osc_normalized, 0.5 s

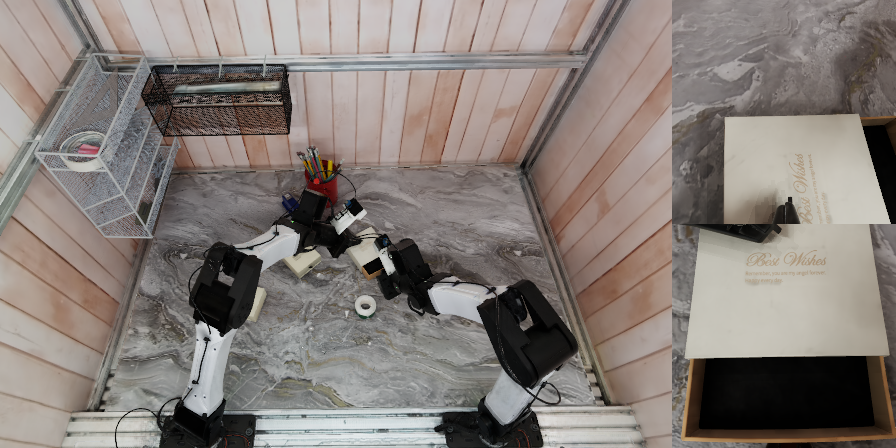R 364 -104 26, 56 31 -77, 49 -87 1, 8. L 451 -33 51, 19 -77 -61, -88 -41 23, 0. Camera -105 7 968, 56 1 -83, -1 -100 -2

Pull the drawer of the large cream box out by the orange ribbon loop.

[-0.037, -0.021, -0.030, -0.022, 0.026, -0.004, 0.90, 0.005, -0.004, 0.005, -0.009, 0.000, -0.001, 1.00]
